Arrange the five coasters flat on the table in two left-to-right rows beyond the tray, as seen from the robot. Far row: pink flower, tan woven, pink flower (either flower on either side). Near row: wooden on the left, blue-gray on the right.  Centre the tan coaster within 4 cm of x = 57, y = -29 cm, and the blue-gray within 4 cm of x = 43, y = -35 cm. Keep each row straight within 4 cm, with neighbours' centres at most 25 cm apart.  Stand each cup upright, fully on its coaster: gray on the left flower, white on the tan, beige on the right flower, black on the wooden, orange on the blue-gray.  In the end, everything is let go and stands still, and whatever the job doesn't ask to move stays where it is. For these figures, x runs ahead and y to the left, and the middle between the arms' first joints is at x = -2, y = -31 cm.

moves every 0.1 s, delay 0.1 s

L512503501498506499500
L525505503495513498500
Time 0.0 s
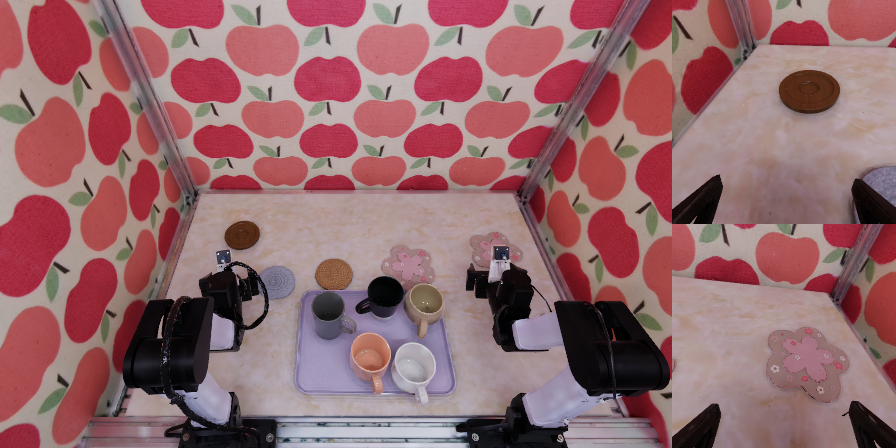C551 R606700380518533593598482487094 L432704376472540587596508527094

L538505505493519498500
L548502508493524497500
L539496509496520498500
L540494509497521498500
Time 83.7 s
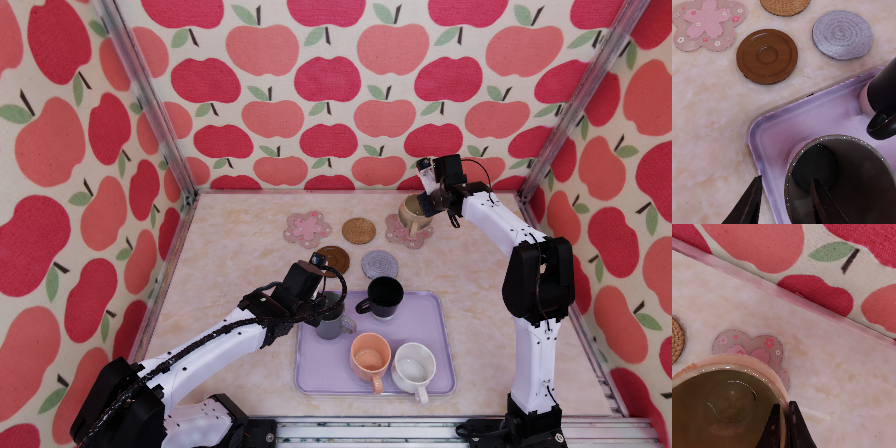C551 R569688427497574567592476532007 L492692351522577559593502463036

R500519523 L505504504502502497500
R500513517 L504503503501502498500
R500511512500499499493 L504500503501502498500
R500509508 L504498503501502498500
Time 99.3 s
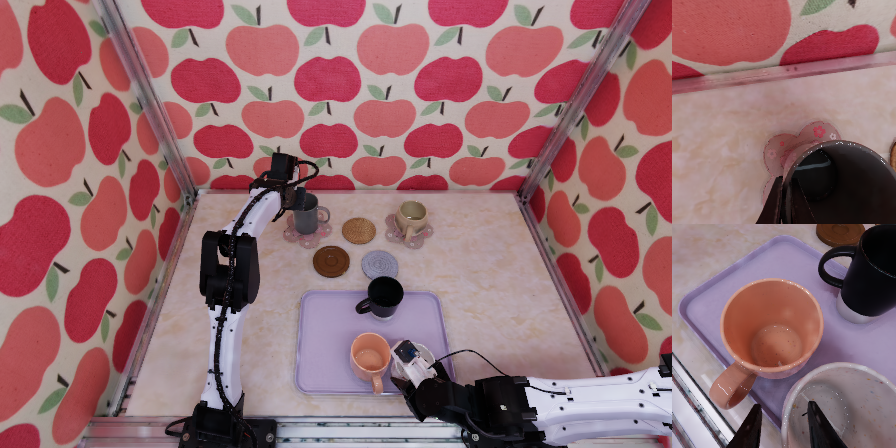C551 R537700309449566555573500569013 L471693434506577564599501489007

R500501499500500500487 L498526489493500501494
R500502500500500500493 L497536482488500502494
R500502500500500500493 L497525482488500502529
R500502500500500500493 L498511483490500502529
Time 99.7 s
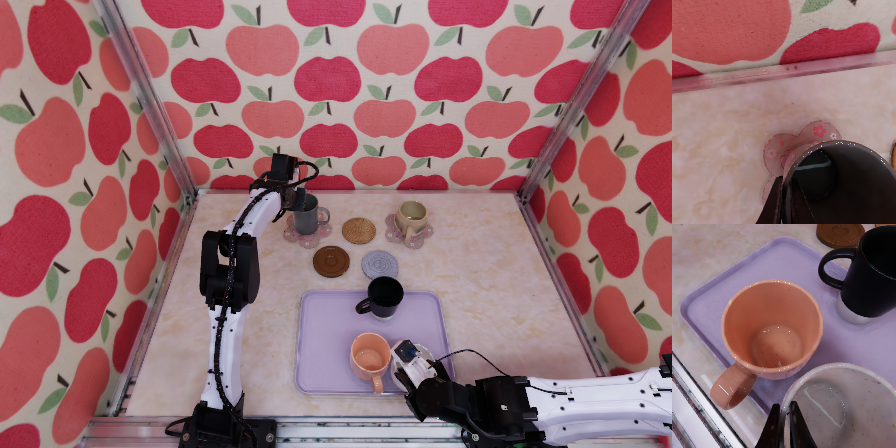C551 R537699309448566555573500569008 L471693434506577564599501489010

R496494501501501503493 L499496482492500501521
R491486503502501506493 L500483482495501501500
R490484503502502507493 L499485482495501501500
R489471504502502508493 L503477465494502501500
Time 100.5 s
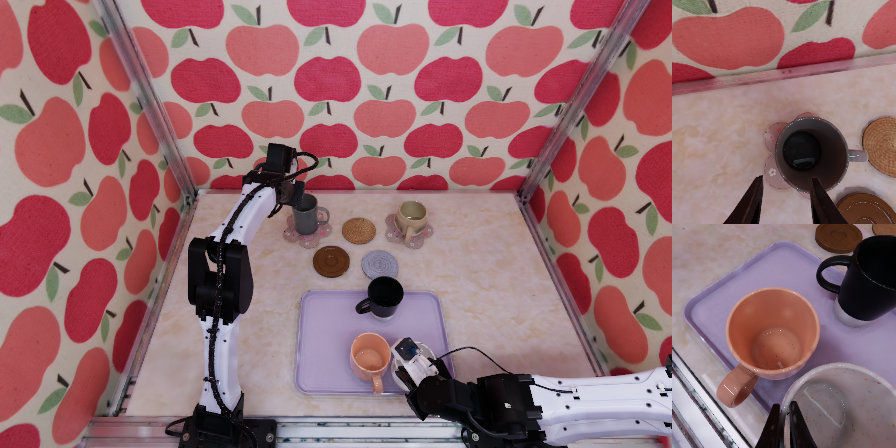C551 R536693309447565555573501568008 L474674423509575566599501486034

R498454509503502506493 L509513450487504503500
R500454512503501505493 L507520449486504503500
R502450517504501505493 L507519445485504503500
R503440522504501507493 L508515437485504504500
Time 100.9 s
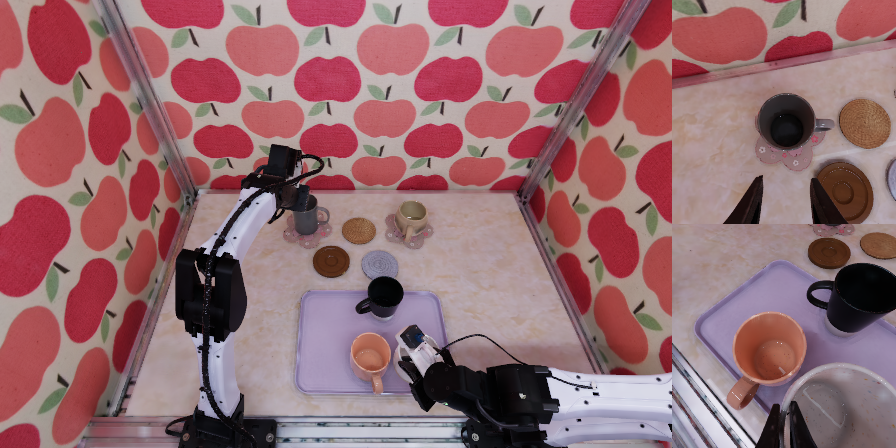C551 R538686312449566556575502566008 L477673412510578562598501482034

R499444517505500509493 L507509447488504503500
R497445519506499509493 L506509447488504503500
R497448523506498507493 L504514445487503504500
R497442531507499508493 L505519437485503505500
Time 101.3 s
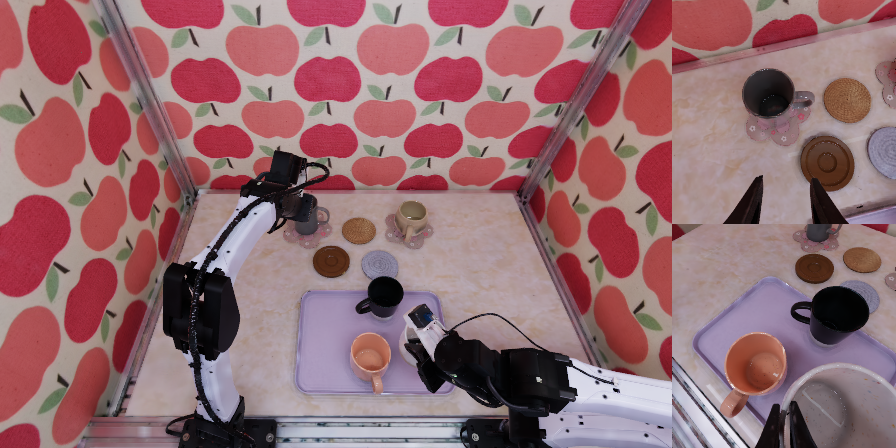C551 R541677318450565557577503564008 L481669401513579560598501478034

R493445525508498509493 L504519446486503504500
R489447526509496509493 L503518447487503504500
R488450530509496508493 L501520446487503505500
R488447539509497509493 L503524439486503506500
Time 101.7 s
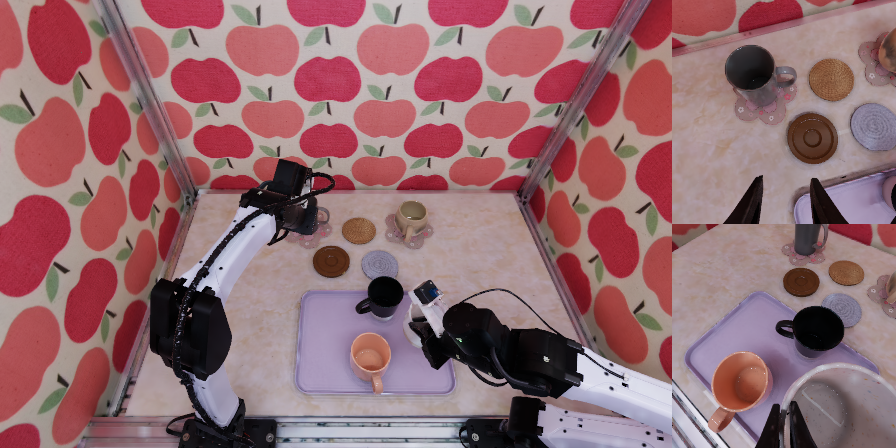C551 R542671327451565558578502563008 L484668390515581557597500474034

R487447532511497510493 L502522448487503506500
R483446534512496511493 L499523454488502506500
R481446538513496511493 L496526458488502506500
R480444548513496511493 L496531455488502507500
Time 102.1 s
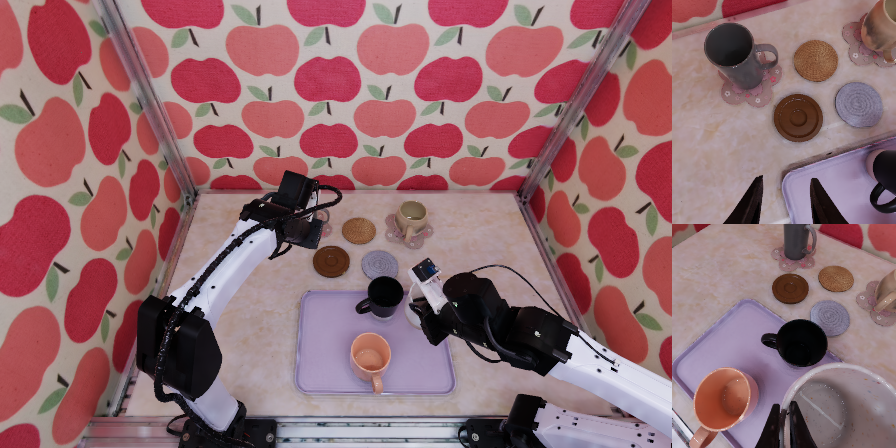C551 R542668335452566558579502562008 L488668381517582554596499471034

R482445539514497511493 L496528462489502506500
R479445538515495511493 L493523471490501506500
R479446541515495511493 L491521479491500506500
R477447549515496511493 L490522480491499506500
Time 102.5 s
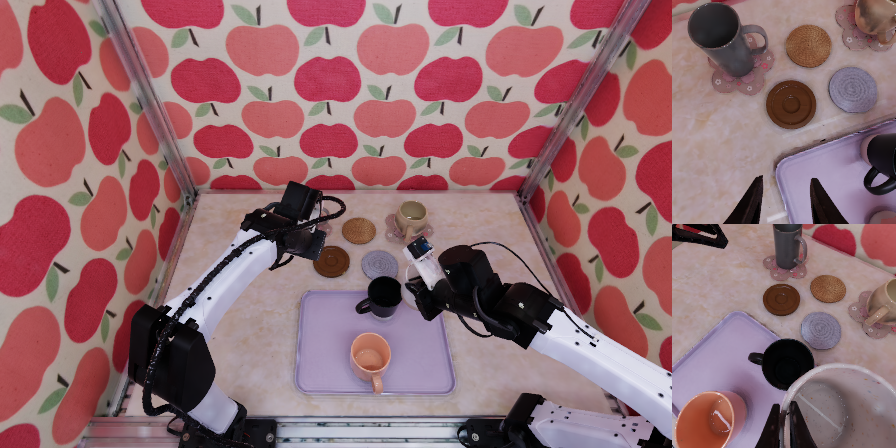C551 R541666346453566558579502562008 L489670376518583552595499469034

R478448555515497510493 L490522480491499506500
R476448554516496510493 L490522480490500506500
R475448553516495510493 L492518482491500505500
R475450554517496510493 L495511487494500504500
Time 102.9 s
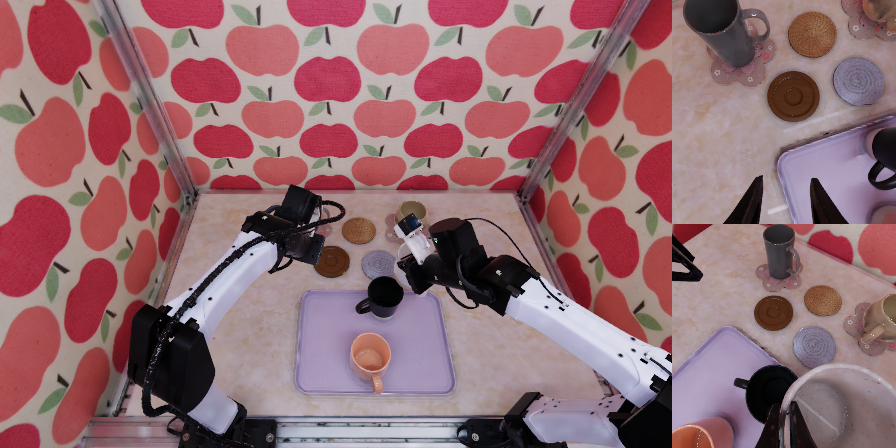C551 R538666359453567558579502561008 L488673373516586549595500469034

R475452554517496510493 L497507492497500502500
R476453554517496509493 L498504496
R475455554516497509493
R475456555517497509493 L500498501
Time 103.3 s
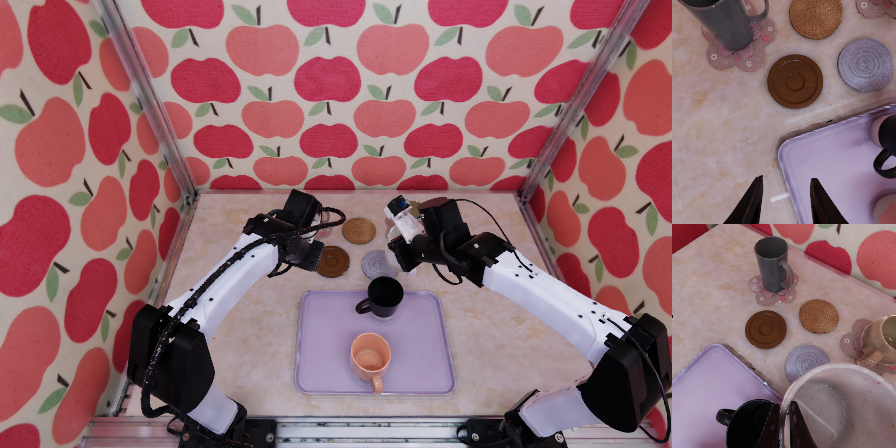C551 R533667375453567558579502562008 L487676370513588545595501469034

R475457554517497509493 L500498502
R476460553517498509493 L500499502
R475462554516498509493 L500499502
R475462552516499509493 L500499502
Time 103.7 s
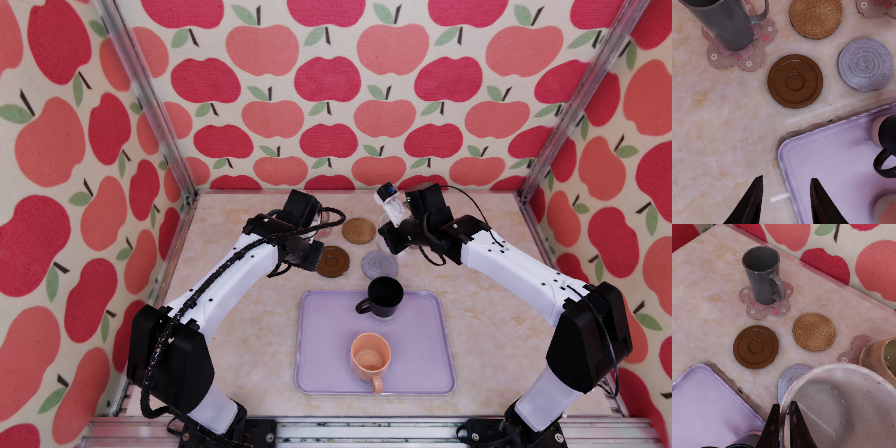C551 R529670386453566558579502562008 L487676370513588545595501469034

R474464552516499509493 L500499502
R475465550516499509493
R479461540516499509493
R485461528514498508493
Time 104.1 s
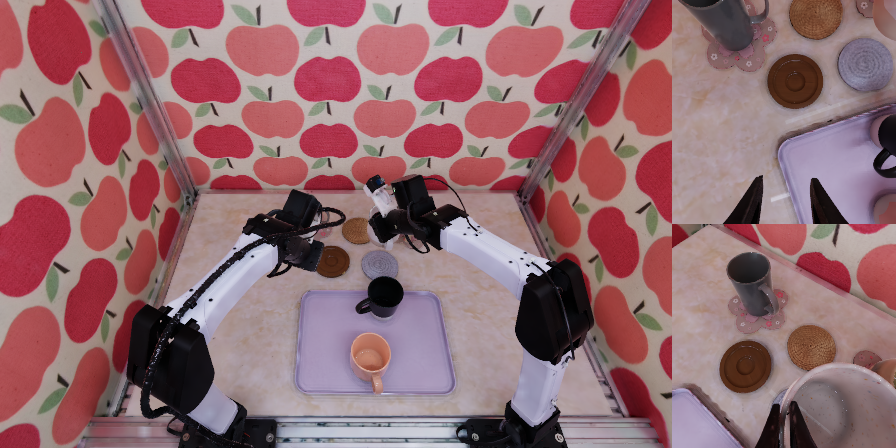C551 R524677398454567558579502561008 L487676370513588545595501469034

R490462517512498506493
R490458515513498507493
R490457515513498507493
R491457515513498507493
R490458515513498507493
R492465513510498505493
R493471511509498504493
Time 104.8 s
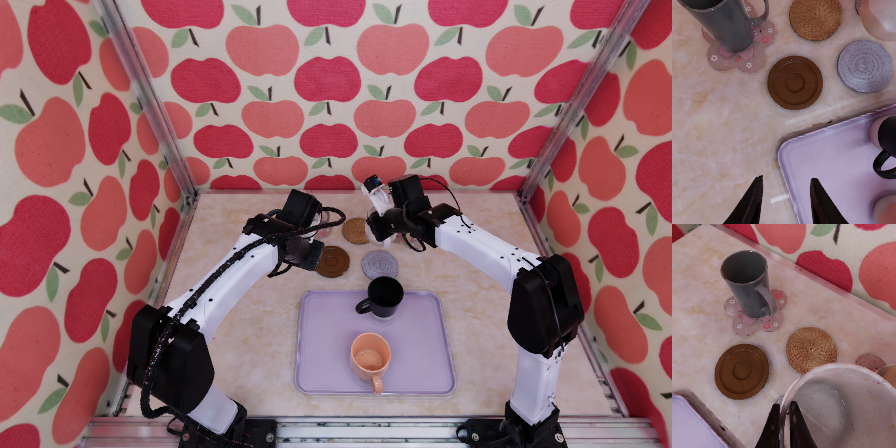C551 R523677399453567558579502561008 L487675371514588545595501469034

R495478509507499503493
R496482507506499503493
R496482507505499503493
R495482507506499503493
R495482508506499503493
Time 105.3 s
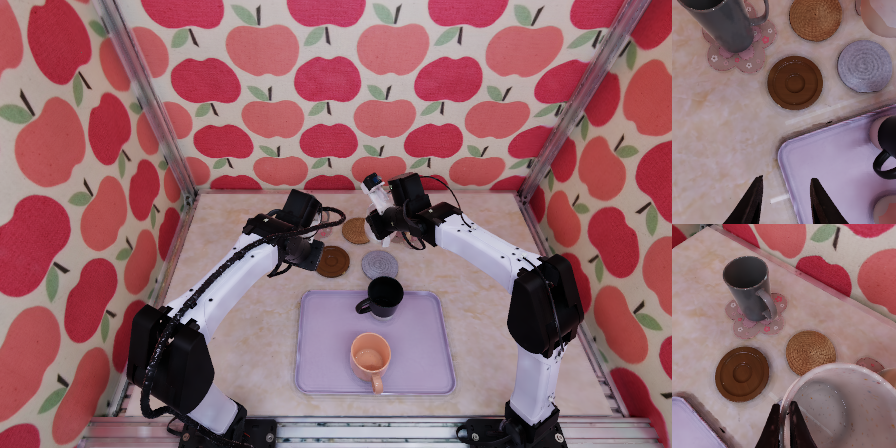C551 R523677399453566559579502561008 L487675371514588545595501469034

R495481508506499503493
R496485507505499502493
R497487506504499502493
R498491504503499501493
R499494503502500501493
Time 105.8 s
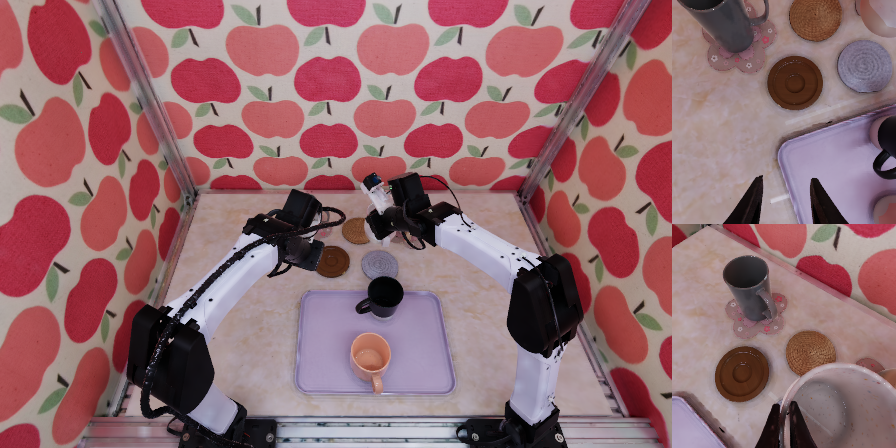C551 R523677399453566558579501562008 L487675371514588545595501469034

R499497502501500501493
R499500501500500500493
R499500501
R500500501
R499498501
R499496501
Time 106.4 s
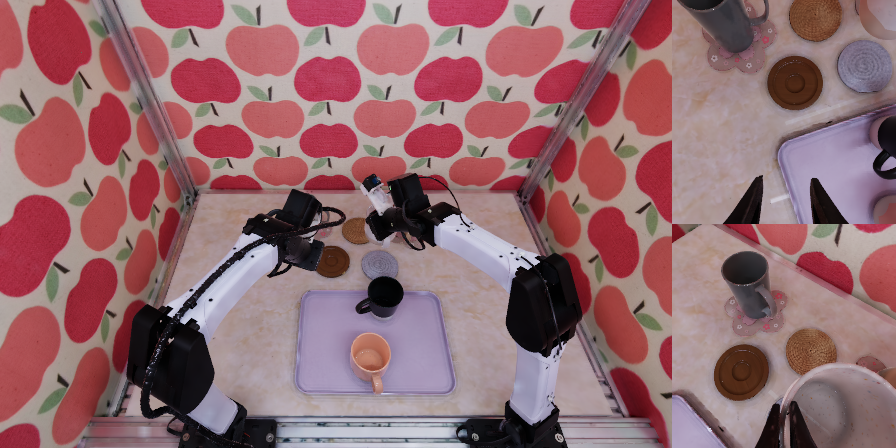C551 R523678399453567558579501562008 L487675371514588546595501469034

R499496501
R499496501
R499496501
R499496501
R499496501
R499496501
R499496501
R499496501
R499496501
R499496501
R499496501
R499496501
R499496501
R499496501
R500496501
R500497501
R500497501
R500497501
R500497501
R500498500
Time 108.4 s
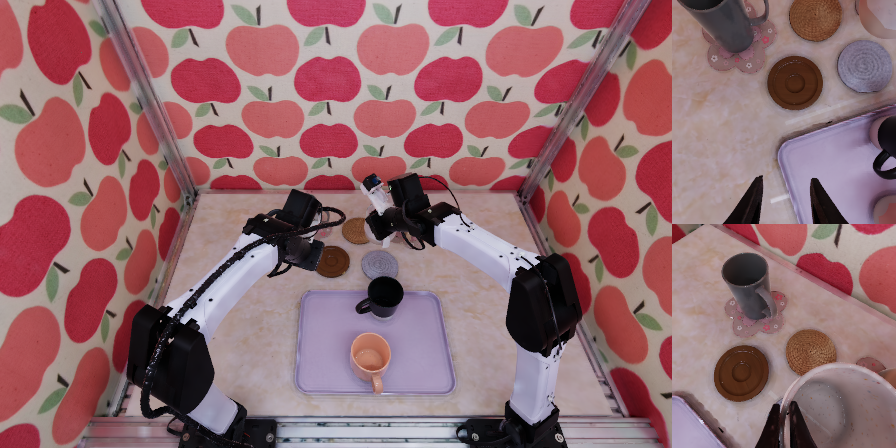C551 R523677400453567558579501562008 L487675371514588546595501469034

hold
hold
hold
R495506510
R490512520
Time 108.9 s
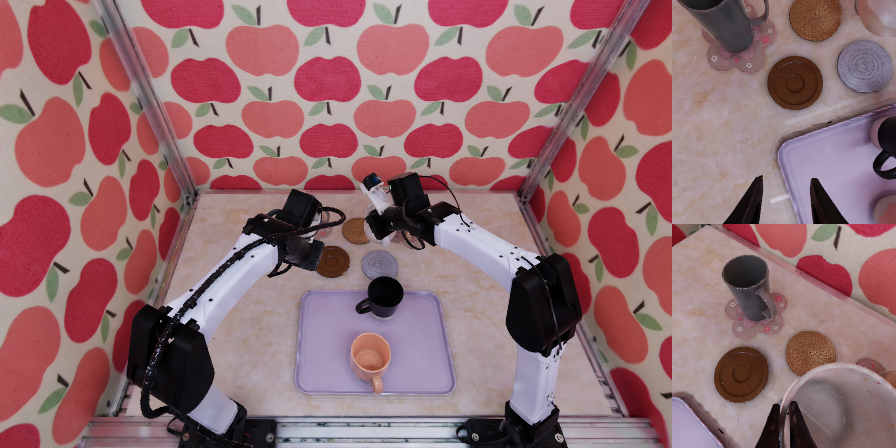C551 R523677400453566559579501562008 L487675371514588546595501469034

R484521530
R483534534497501499493
R486539529496501498493
R487538528496501497493
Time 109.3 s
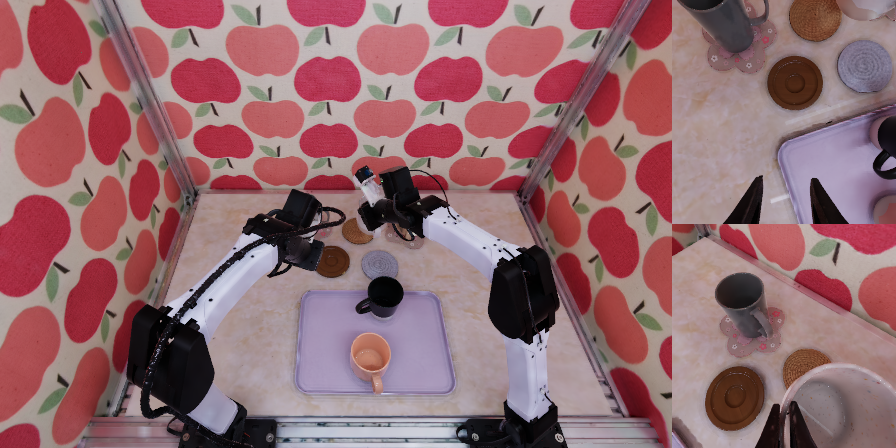C551 R517679409452564560579501562008 L487675371514588546595501469034

R488531527496501498493
R489525526497501498493
R494521517497501498493
R498525511496501498493
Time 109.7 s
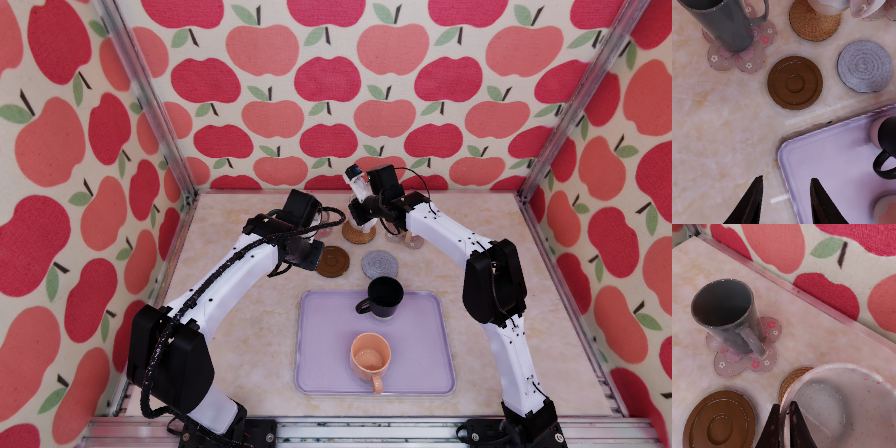C551 R511685420452563561579501562008 L487675371514588546595501469034

R500528508496501497493
R499529509496501498493
R500528507496501498493
R502526503496501498493
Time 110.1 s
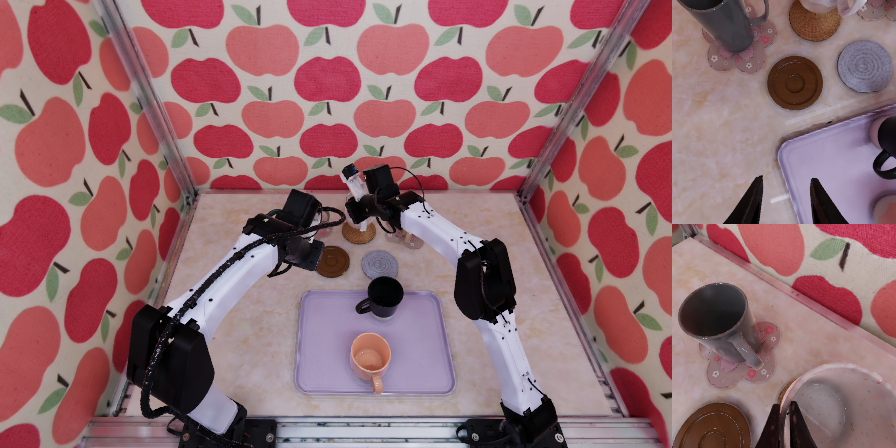C551 R510689422452563561579501562008 L487675371514588546595501469034

R503523501496501498493
R503521500497501498493
R503523500497501498493
R503526500497501498493
R503527499496501498493
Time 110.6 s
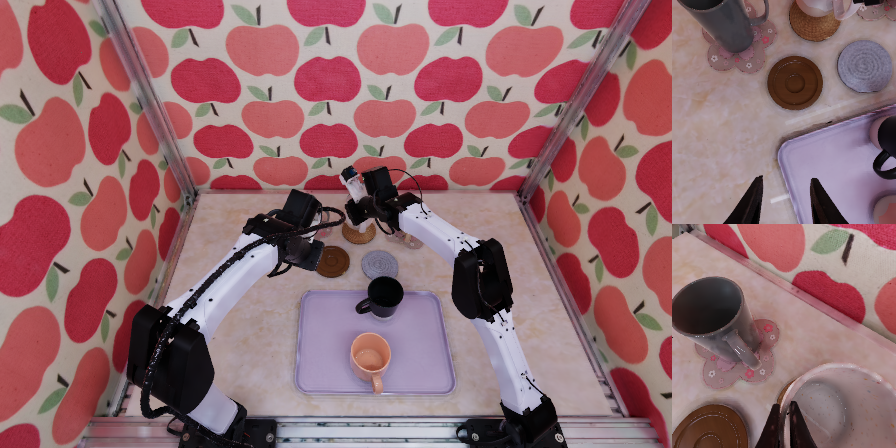C551 R510690423452564560579501562008 L487675371514588546595501469034

R504528498496501498493
R505529498495501497493
R505530497495501497493
R505528497495501497493
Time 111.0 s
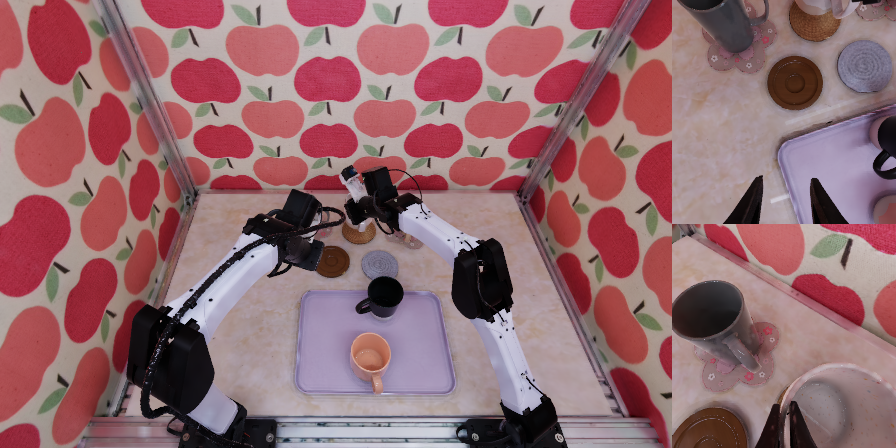C551 R509690423452563561579501562008 L487675371514588546595501469034

R505528497495501497493
R505526497495501497493
R504519498496501498493
R502509499
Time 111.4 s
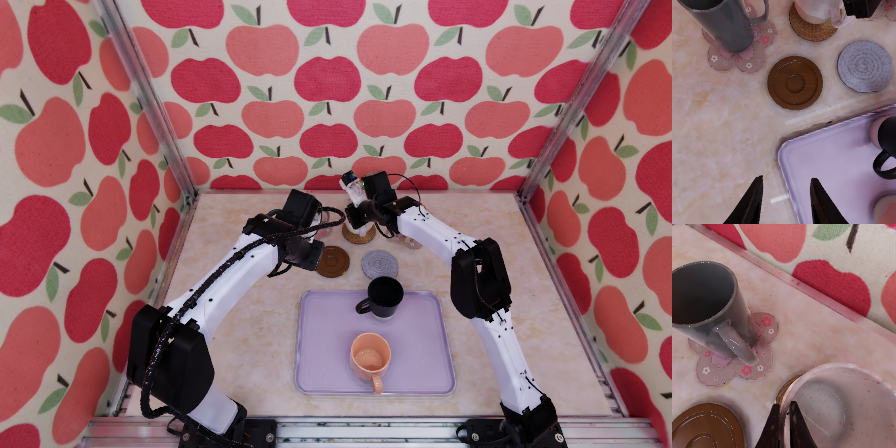C551 R510697422453566559579501561008 L487675371514588546595501469034

hold
R500496500
R500495500
R500495500
R500495500
R500496500
R500496500
R500496500
R500496500
R500496500
R500496500
R499496500
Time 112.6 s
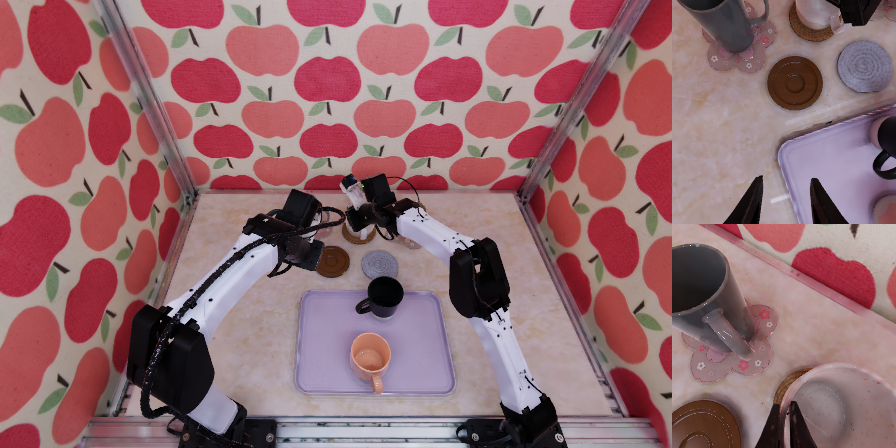C551 R511699422454567558579502561008 L487675371514588546595501469034

R499495500
R499495500
R499495501
R499495501
R499495501
R500503499500500499493
R501511497498500499493
R505525491494500496493
R508538486490500494493
R508528486491500494528
R507517487492500495528
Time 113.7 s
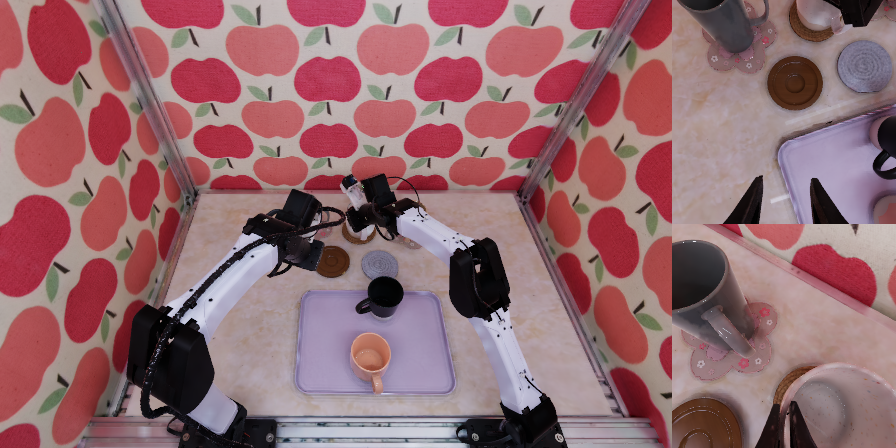C551 R511699422454568558579502561014 L487675371514588546595501469034

R506501490494500496520 L508501498500502499500
R505487491497500498500 L517503496500505498500
R504482493498500499500 L520504496500505498500
R513485490498501499500 L531507493499508497500
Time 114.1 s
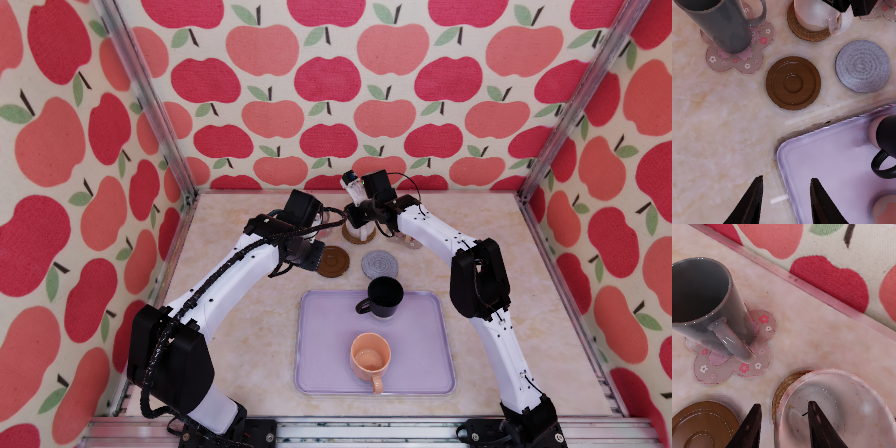C551 R511692423454565560580501561034 L490675370515588546594501467034

R521490489498502499500 L539510491498510497500
R525501488497503498500 L538512491498510496500
R535509492495504498500 L541513491498510496500
R541514496494506497500 L542512491498510496500
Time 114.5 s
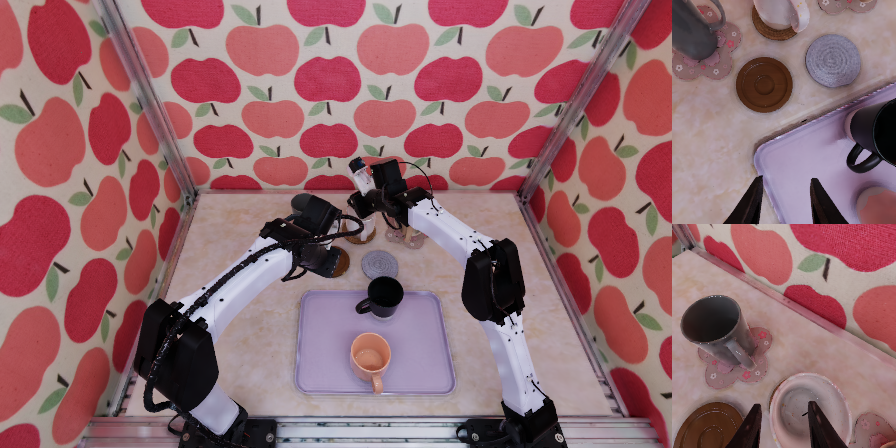C551 R516680423453559565581500559034 L500677367522588542590498457034

R542519496492506496500 L541512490498510496500
R542522495491506496500 L540512490498510496500
R537524492491505496500 L535509492498509496500
R532528490490504496500 L531507494499507496500
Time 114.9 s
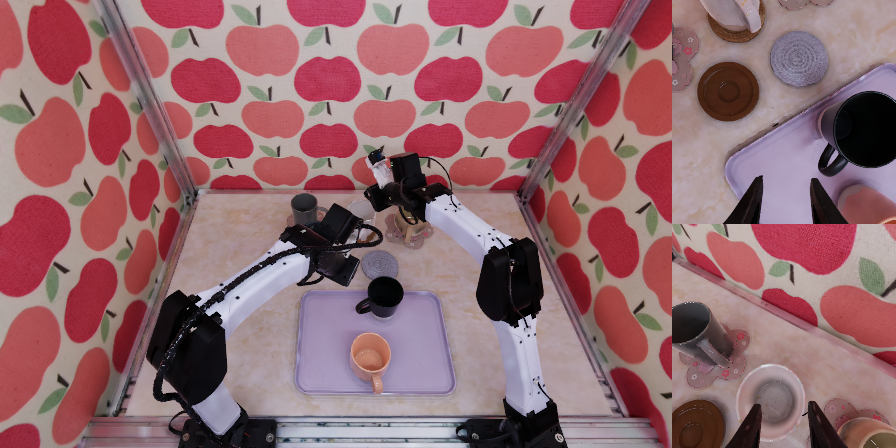C551 R527676425457559569585500553034 L511681364528588538585496448034

R526529490490503496500 L528507495499506497500
R520530490490502496500 L522506496499505498500
R517531488490502496500 L518506496499504498500
R515532487490501496500 L515505497499503498500
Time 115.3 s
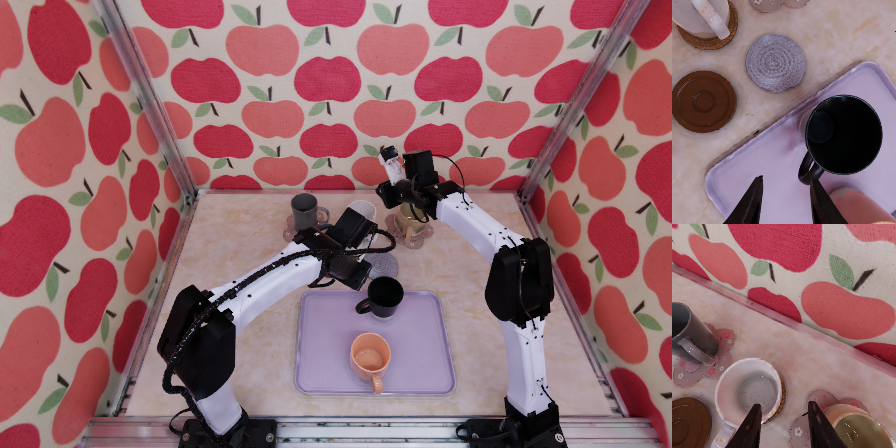C551 R535675427461559571587500549034 L518682362532588536582494443034

R515532487490501496500 L514505496499503498500
R515531488490501496500 L514507496498503499500
R515530489490501497500 L514507497498503499500
R515530488490501497500 L513506497498503499500
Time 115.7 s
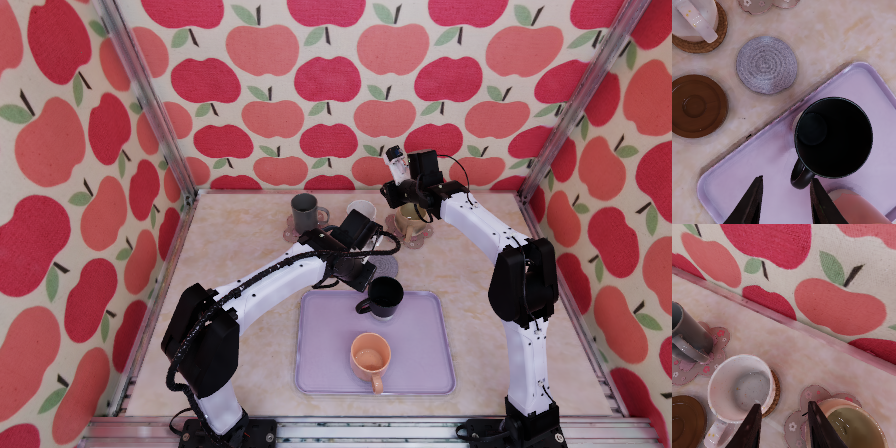C551 R538675427462559571588500547034 L521683361533588534580493441034

R513531487490501496500 L512506497499503499500
R509532487490500496500 L509505497
R506532487490500497500 L508504497
R505533486490499497500 L506504498
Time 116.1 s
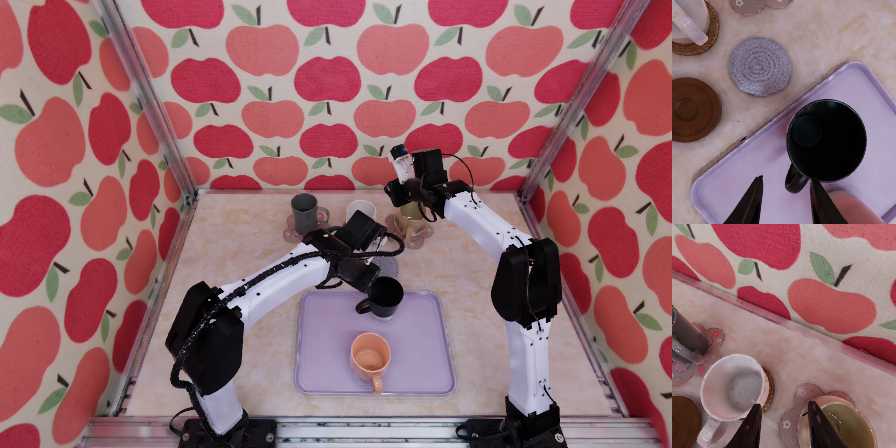C551 R540674427463559572589500546034 L522683361534588534580492440034

R505533486490499497500 L505504498
R505533487490499497500 L505504498
R505532487490499497500 L505505498
R504527489491499497500 L505504498
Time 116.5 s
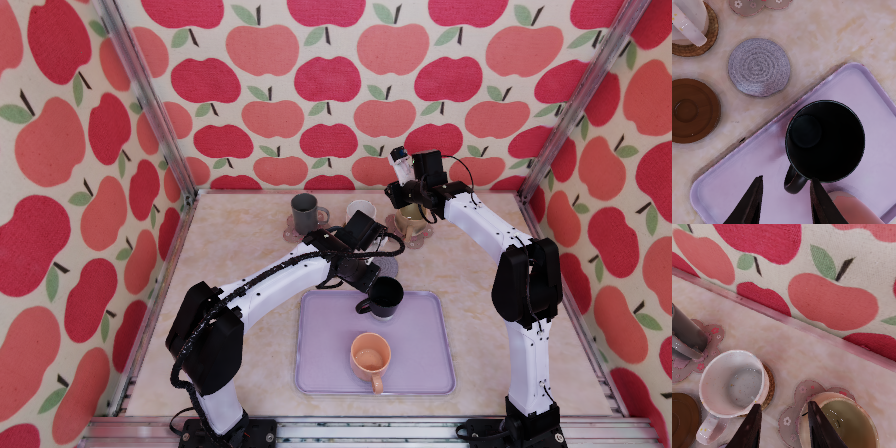C551 R541677426464562570589500546034 L523683361535588534579492439034

R502520491493499498500 L503504499
R500513494495499499500 L501503499
R500510496497500499500
R500506498
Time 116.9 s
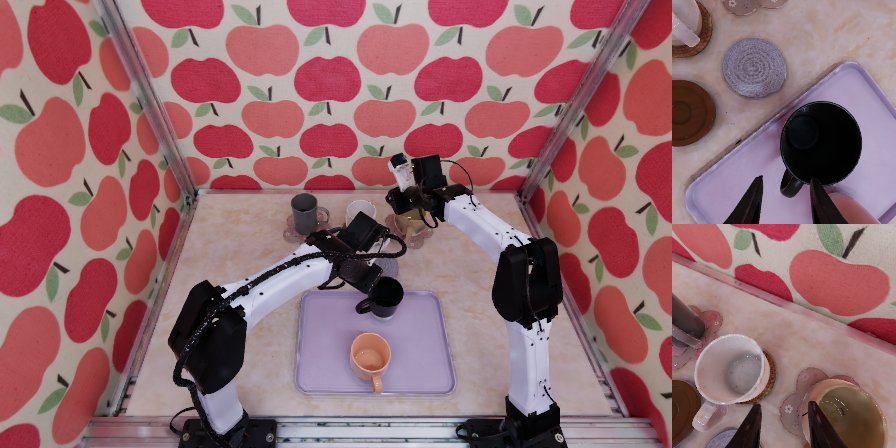C551 R541681424464566567589501546034 L524684361535588533579491439034

R500505499
R499502501
hold
hold
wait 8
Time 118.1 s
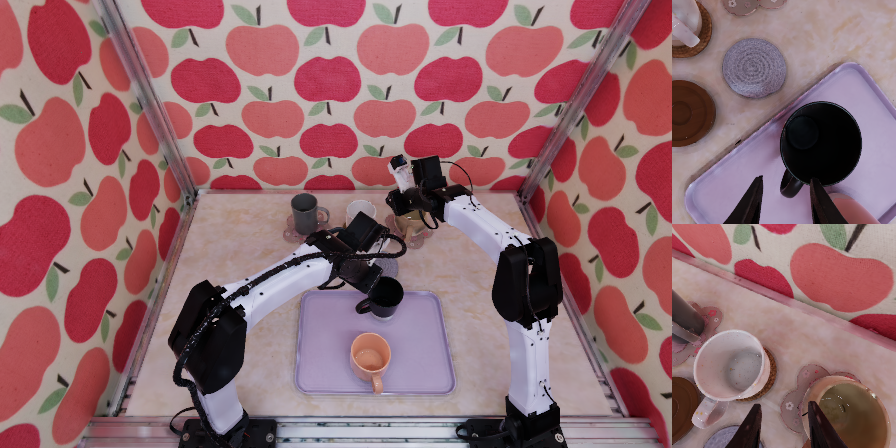C551 R541682423465566566589501546034 L524684360535588533579491439034

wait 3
L507506508
L514512515501500499500
L516513517
L515511516502500498500
L514504515504500496500
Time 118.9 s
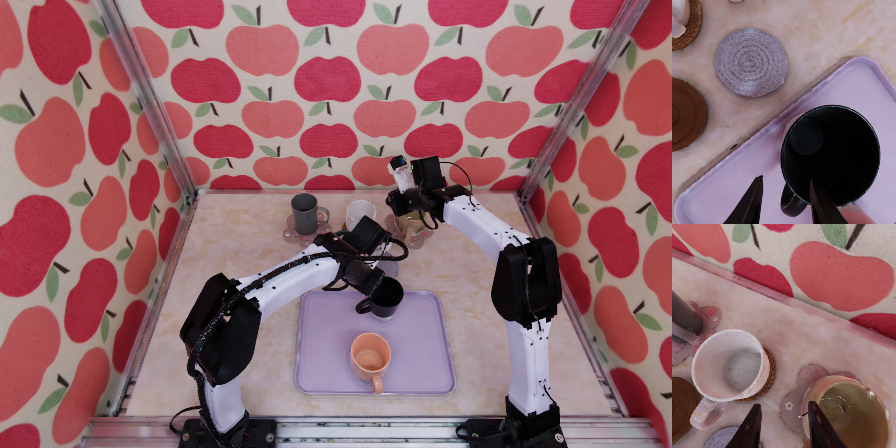C551 R542682424465567566589501546034 L526692362532590530579492439034

L513501514504500496500
L511503512503500497500
L508505509
L505505506
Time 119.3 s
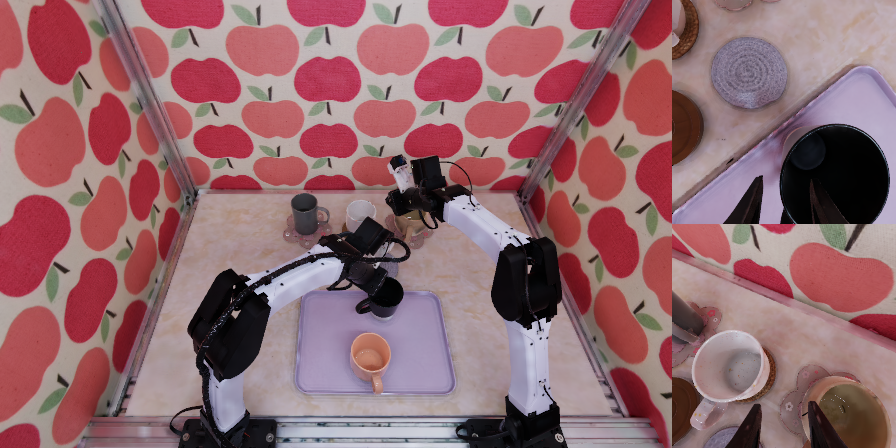C551 R541682424465566566589501546034 L528694365534588532579492439034

L504504504
L502506502
L500509500499500500500
L500508500
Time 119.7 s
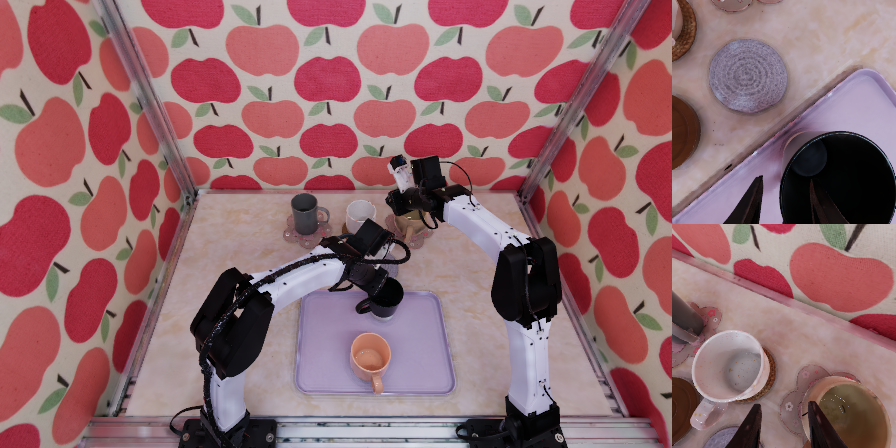C551 R541682424465566566589501546034 L528696365535588533579491439034

L501505501
L501504501
L501504501
L501503501
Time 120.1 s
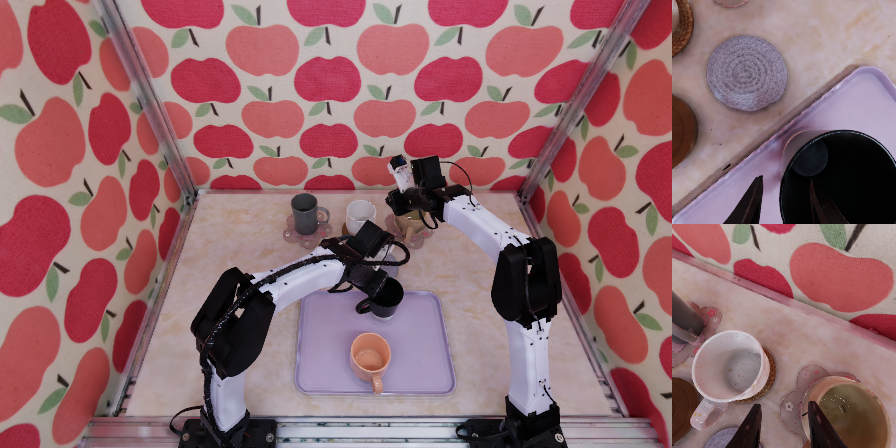C551 R541682424465566566589501546034 L529696365535588532579491439034

L501503501
L500503501
hold
hold
hold
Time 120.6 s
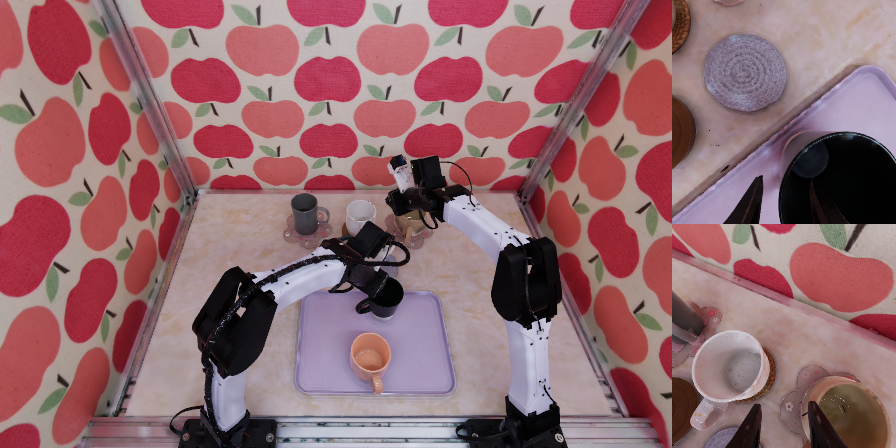C551 R541682424465566566589501546034 L529697365535588532578491439034

hold
L499500501500500500466
L499500500500500500466
L500500500500500501486
hold
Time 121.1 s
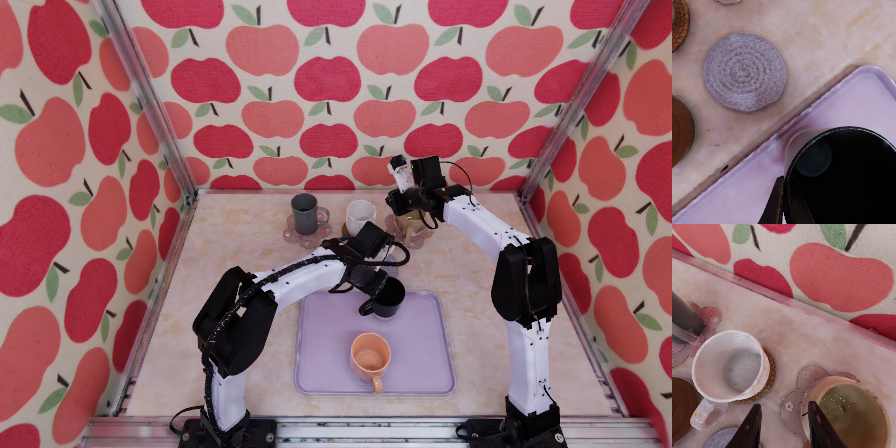C551 R541682424465566566589501546034 L529697365535588532579491439005

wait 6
L505490505503500497496
L510480510506500494496
L512466512507501493496
L514451513509501492496
L514452513509501491496
